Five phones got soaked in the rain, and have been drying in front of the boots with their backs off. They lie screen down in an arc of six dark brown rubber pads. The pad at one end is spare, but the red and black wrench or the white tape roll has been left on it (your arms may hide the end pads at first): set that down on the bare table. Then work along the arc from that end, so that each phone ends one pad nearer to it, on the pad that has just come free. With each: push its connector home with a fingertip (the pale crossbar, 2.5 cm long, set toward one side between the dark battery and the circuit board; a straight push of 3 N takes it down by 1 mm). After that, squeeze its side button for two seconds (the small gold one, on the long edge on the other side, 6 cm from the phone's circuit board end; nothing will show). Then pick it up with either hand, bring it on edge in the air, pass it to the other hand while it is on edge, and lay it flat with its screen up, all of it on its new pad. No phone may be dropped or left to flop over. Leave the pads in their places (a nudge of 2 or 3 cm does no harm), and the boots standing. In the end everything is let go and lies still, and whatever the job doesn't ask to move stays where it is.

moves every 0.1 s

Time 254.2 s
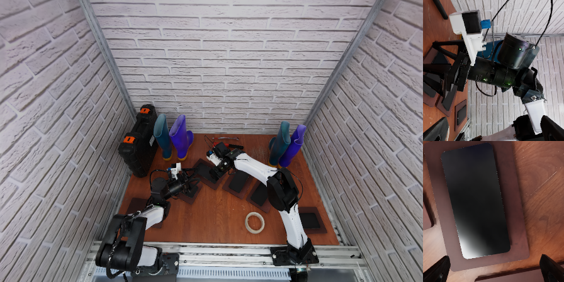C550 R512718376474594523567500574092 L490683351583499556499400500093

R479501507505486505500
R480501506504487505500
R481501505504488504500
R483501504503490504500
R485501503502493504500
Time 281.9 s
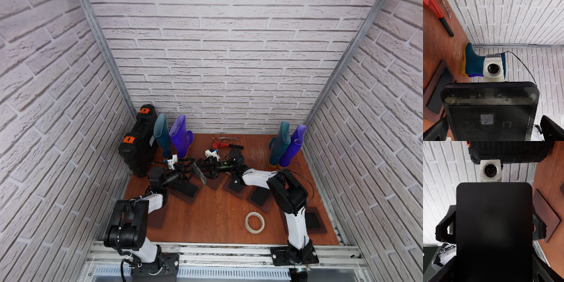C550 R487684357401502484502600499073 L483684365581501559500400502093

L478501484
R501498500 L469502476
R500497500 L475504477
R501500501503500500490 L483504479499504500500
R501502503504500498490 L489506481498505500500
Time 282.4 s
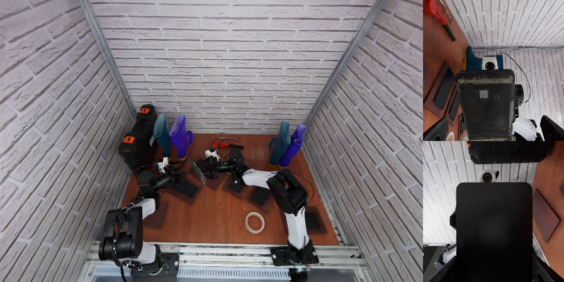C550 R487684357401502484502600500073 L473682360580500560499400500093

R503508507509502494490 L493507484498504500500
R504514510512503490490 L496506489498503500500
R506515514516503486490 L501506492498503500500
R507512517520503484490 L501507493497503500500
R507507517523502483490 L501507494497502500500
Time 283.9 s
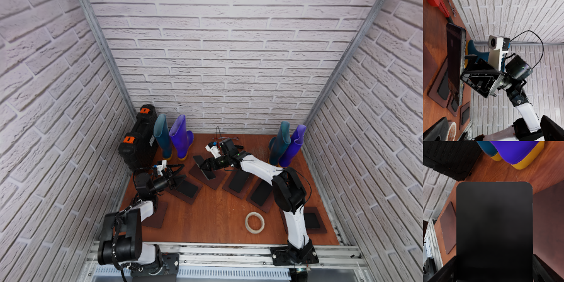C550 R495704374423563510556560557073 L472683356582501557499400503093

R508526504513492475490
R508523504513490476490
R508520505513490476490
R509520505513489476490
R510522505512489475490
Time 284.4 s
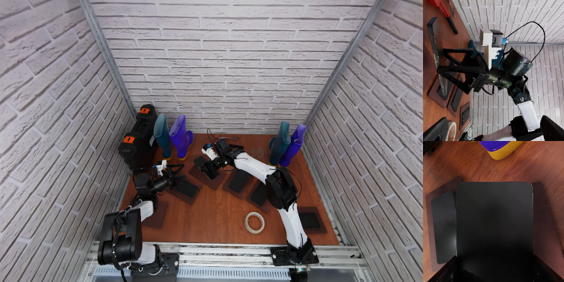C550 R497712379442579518563530572073 L472683356582501557499400503093

R510523504511488475490
R510524504510489475490
R509517500506491481490
R507515498504493486490
R506513496501495490490
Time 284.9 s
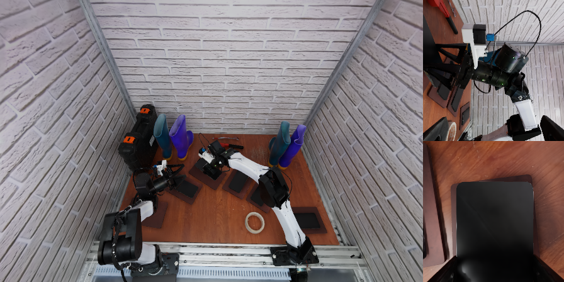C550 R499720382459588523559506580073 L472683356582501557499400503093

R503512497501496493490
R501512496500496494490
R500510495500496495490
R499509495500497496490
R498509496500497496490
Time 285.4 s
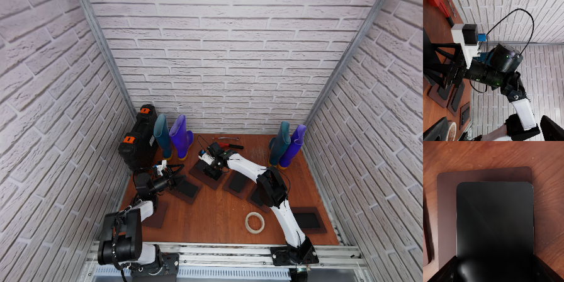C550 R501724383464590525557501582073 L472683356582501557499400503093

R498511496499497496490
R498511495499497496490
R498507495498498497490
R497500495
R496497495
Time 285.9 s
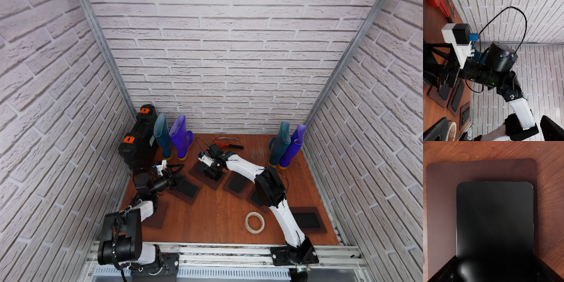C550 R501727383467591524556498583073 L472683356582501557499400503093

R496497495
R496497495
R497498495
R499500495
R501503496
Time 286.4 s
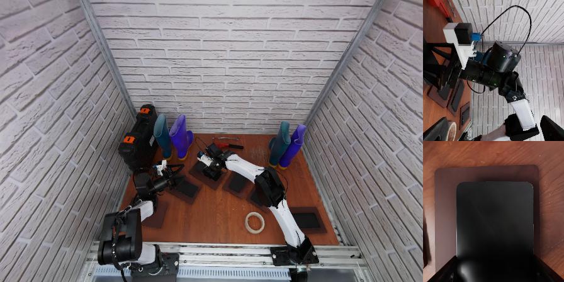C550 R500726382466591524555498583073 L472683356582501557499400503093

R502503497
R501502499
hold
hold
hold
hold
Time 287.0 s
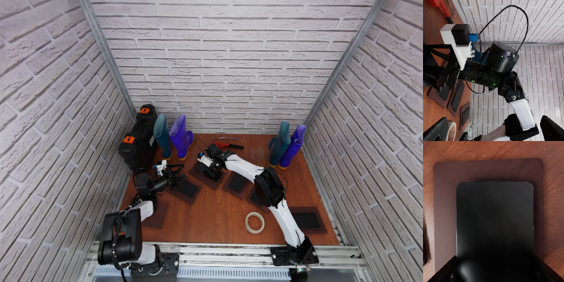C550 R500727381467592523555499583073 L472683356582501557499400502093

R497502500
R495505499
R494508499
R493511498
R493510499
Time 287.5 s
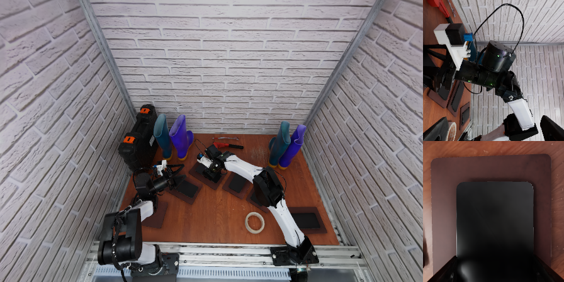C550 R499729381467592522555499584073 L472683356582501557499400502093

R494509500
R497507500
R499506500
R500505499500501501514
R500505498500501500513
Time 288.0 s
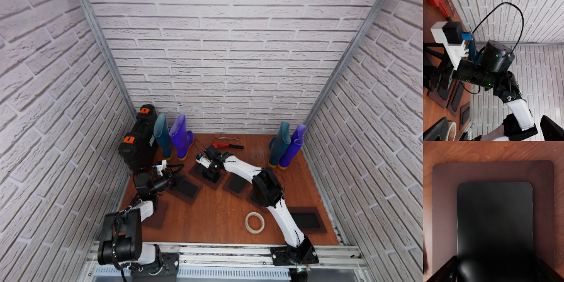C550 R498730381466591523554499584075 L472683356582501557499400502093

R500506498500501500511
R503507496
R504507494
R503504496
R505495495499500499508
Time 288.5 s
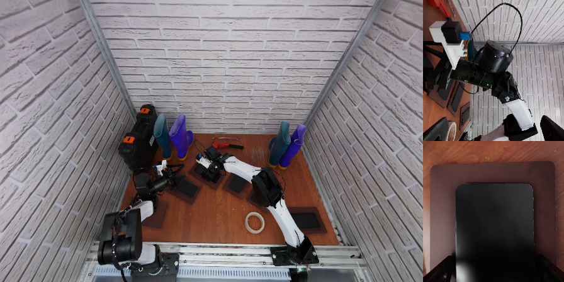C550 R498731382465591524555499584087 L472683356582501557499400502093

R507488493499500499508
R513471488499500499505
R518454482
R514455486
R507460494
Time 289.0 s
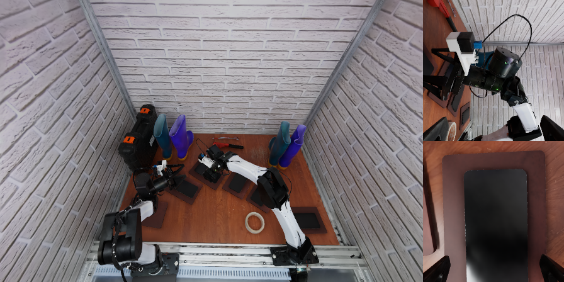C550 R502723378467592523556499583092 L472683356582501557499400502093

R503476499
R503488498
R502490499
R502490500
R501489501
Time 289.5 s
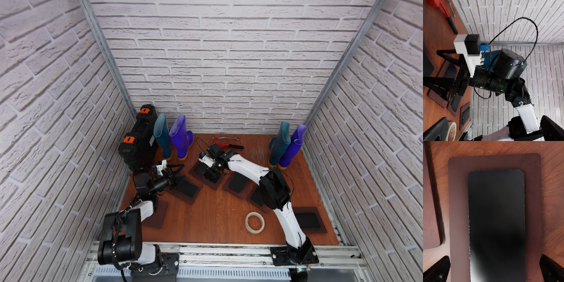C550 R503722377468592522556499583092 L472683356582501557499400502093

R500489502
R499488503
R498489504
R498491504
R499495503
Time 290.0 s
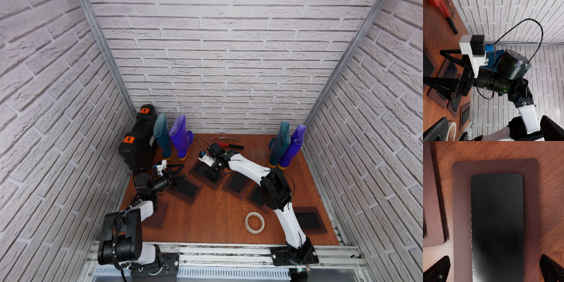C550 R502719377467591523555499584092 L472683356582501557499400502093

R500498502
R500501501
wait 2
R494501496500499501500 L497494500
R488501492 L494489500
R478501484502497503500 L488477498
R467501476503496505500 L484465496
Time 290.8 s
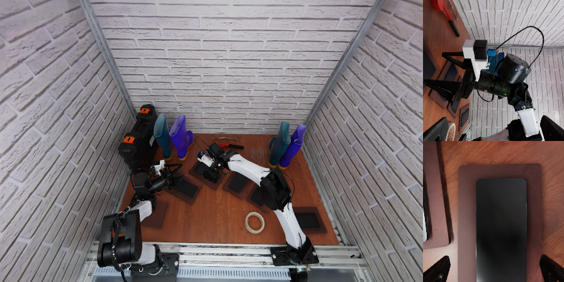C550 R499718376465591523553499585092 L468682357580501559499400504093

R464501473503496505500 L485460495
R464503472503497505500 L485460494501503500500
R465504475503498505500 L486464492498504499500
R467505476503499505500 L485464492497504499500
R477505483502500504500 L491472492497504499500
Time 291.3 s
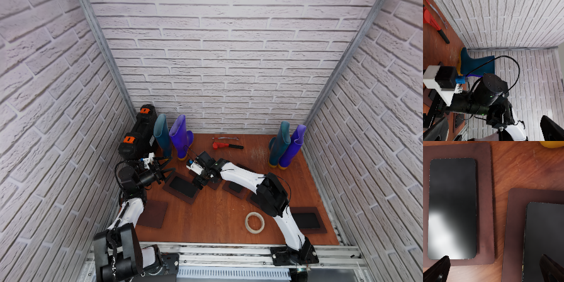C550 R485717364456587523546499589092 L460667357580500561500400499093

R480506485502501504500 L494474491497504499500
R483507488502501503500 L495478491497504499500
R483506488502501503500 L493477492497503499500
R482505487502501502500 L494476493499503499500
R485507488502501502500 L497478492499503500500
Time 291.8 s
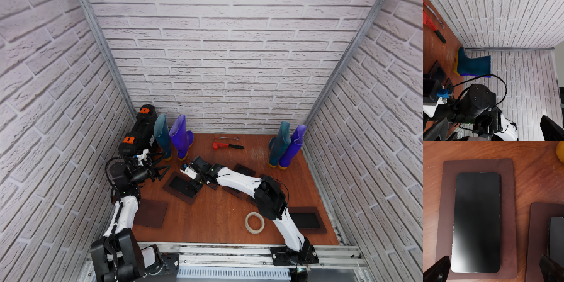C550 R477717358452584524543500590092 L456660356580500560499400502093

R489509491 L499481492499503500500
R494510496 L501485493500503500500
R496511497 L501486493501503500500
R496512496500502499500 L500486493501503500500
R494512494 L499484494
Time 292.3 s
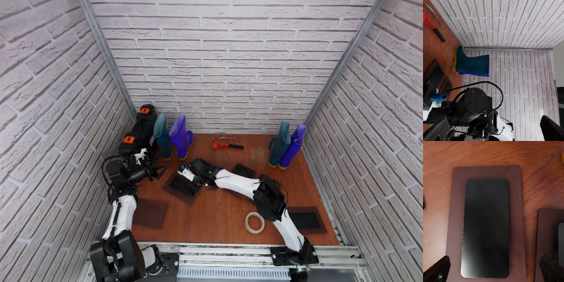C550 R475716357450583524543500590092 L454658356580500559498400503093

R492512493500501500500 L499483494
R492512494 L500484494
R494512497 L501487494
R496513499 L502489494
R498513500 L503490494
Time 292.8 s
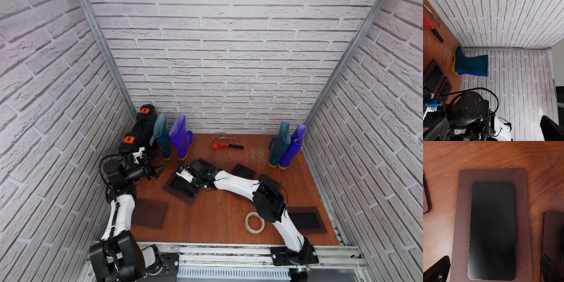C550 R473716355449583524542500591092 L453656355581500559498400502093

R498513500 L503490495
R498513500 L503490495
R498513500 L503489495
R498513499 L503491495
R500514499 L502493496
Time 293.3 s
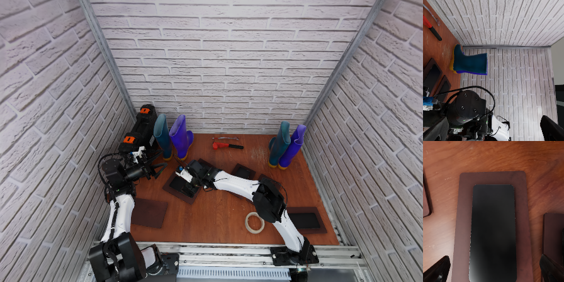C550 R472715355448582525543500590092 L453654355581500558498400502093

R501514499 L501497498
R502512499
R502508499
R502504499
R502502499
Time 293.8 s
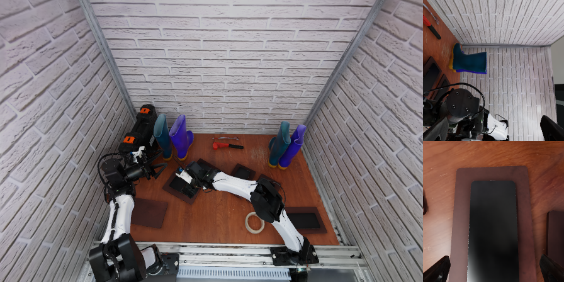C550 R472718355450583525544500590092 L454653354582500558498400502093

R502502499
hold
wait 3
R496505502
R492510503
R491516504
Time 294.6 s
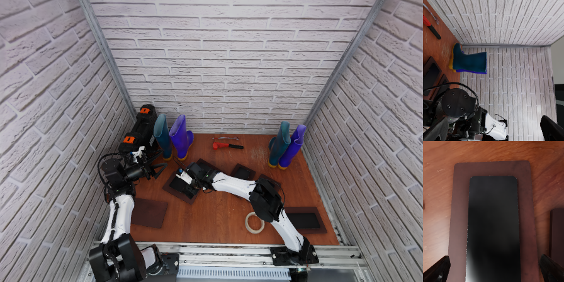C550 R472720355450583524544500590092 L454653354582500558498400502093

R490516504
R489510504
R488503505503500504500
R488501505503500504500
R490501504502500503500
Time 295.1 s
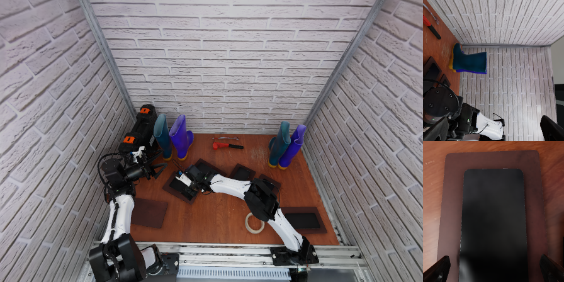C550 R470728355451584524544500590092 L454653354582500558498400502093

R492505503
R493507502
R493505502
R493501502
R493497502
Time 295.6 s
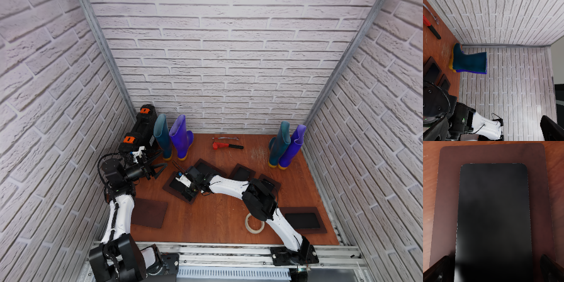C550 R470731355451584524544500590092 L454653354582500558498400502093

R493497502
R493497502
R493497502
R493497502
R494497502
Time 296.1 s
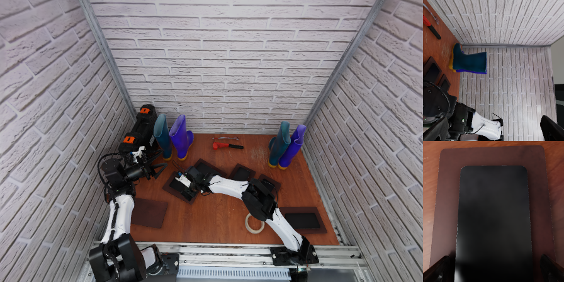C550 R469731356451583524544500590092 L454653354582500558498400502093

R495498501
R497498501
R499498501
R500498501
R501498501
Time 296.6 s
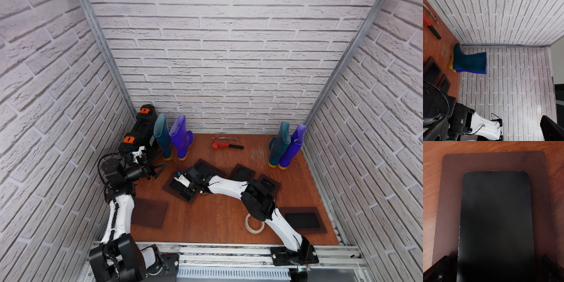C550 R468730356450583525544500590092 L454653354582500558498400502093

R501498501
R501498500
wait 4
R501499500500500500467
R501499500500500500467
R501499500500500500482
R501499500500500500487
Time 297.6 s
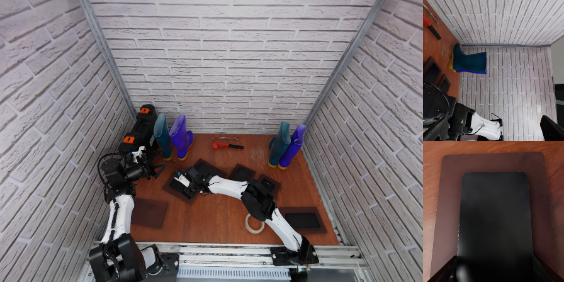C550 R468730356450583525544499590073 L454653354582500558498400502093

R501499500500500500487
R501499500500500500487
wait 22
R501500500500500500521
R501500500500500500521
R500500500500500500516
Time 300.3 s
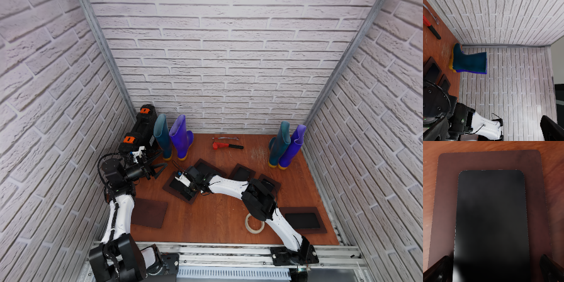C550 R469730356451583526545499589092 L454653354582500558498400502093

R497500499
R496500499
R496499499
R496491499
R496483499
R492483502
R487483504
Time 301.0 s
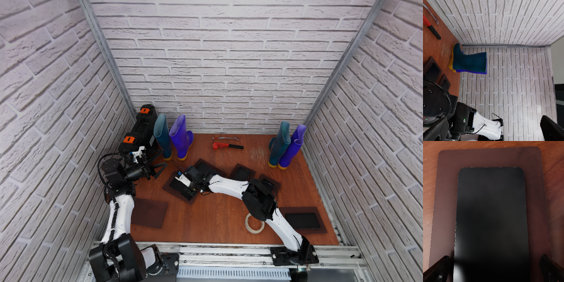C550 R469729356451584525545499589092 L454653354582500558498400502093

R482485507
R483495506
R490510502
R497526498497500495500
R501534496496500495500
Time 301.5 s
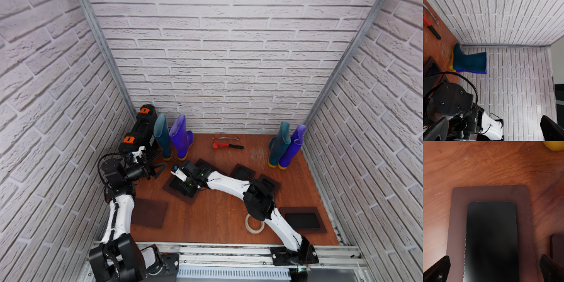C550 R464721359448581527545498590092 L454653354582500558498400502093

R500531497497500496500
R498527498498500497500
R498526499
R498528499
R498526499
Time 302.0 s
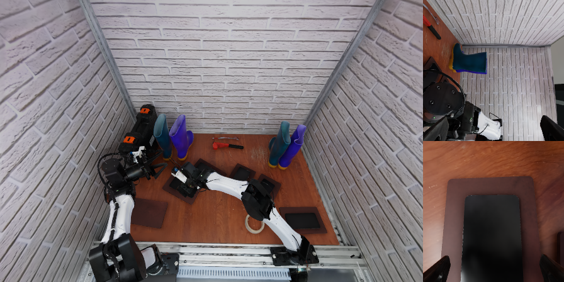C550 R464724359449582526544499590092 L454653354582500558498400502093

R498523499
R498521499
R498521499
R498522499
R498521499
